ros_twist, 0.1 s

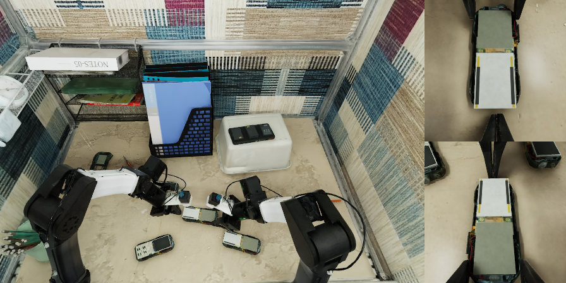R 273 -65 21, 7 77 -64, 99 -10 -2, 53. L 283 69 19, -8 -60 -80, -99 10 2, 0. Camera -101 -67 879, 64 3 -77, 6 -100 1

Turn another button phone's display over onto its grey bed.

right_twist: {linear: {x: 0.000, y: 0.000, z: 0.000}, angular: {x: 0.00, y: 0.00, z: 0.00}}
right_gripper: {position: 0.044}
left_twist: {linear: {x: -0.009, y: -0.029, z: -0.006}, angular: {x: -0.63, y: 0.05, z: -0.03}}
left_gripper: {position: 0.000}
